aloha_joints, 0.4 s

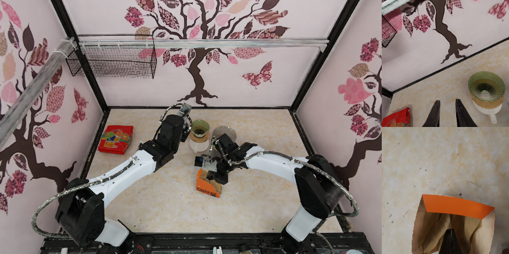R joints 40 97 63 -35 -22 -39, 244 -23 88, 1 50 -87, 99 -12 -6, 1. L joints -37 82 62 0 -27 12, 401 103 283, 94 -12 -31, -24 -90 -36, 18. Camera -152 57 885, 65 0 -76, 0 -100 0
[-0.639, 1.427, 1.077, -0.004, -0.469, 0.218, 0.19, 0.690, 1.700, 1.095, -0.617, -0.391, -0.679, 0.01]

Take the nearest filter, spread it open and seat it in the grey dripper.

[-0.639, 1.427, 1.077, -0.004, -0.469, 0.218, 0.18, 0.630, 1.528, 1.131, -0.846, -0.411, -0.740, 0.00]
